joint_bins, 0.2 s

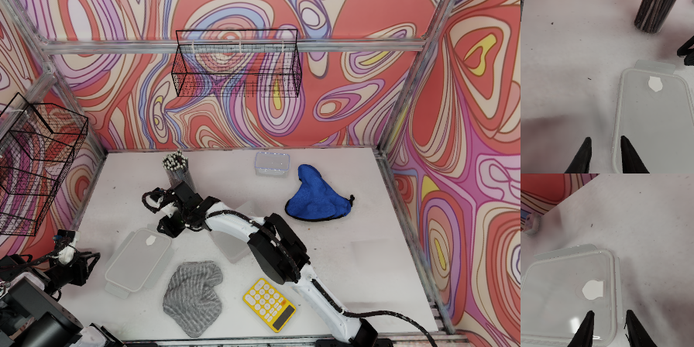R joints 52 146 121 -20 -23 4, 357 241 65, 11 75 -66, 86 -41 -32, 26. L joints 53 77 32 -24 50 55, 251 423 88, 76 -27 -59, -25 -96 12, 25. Camera -120 -67 905, 63 0 -77, -2 -100 -1

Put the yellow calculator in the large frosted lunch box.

142 84 73 127 173 134 114 117 73 99 143 75 61 98
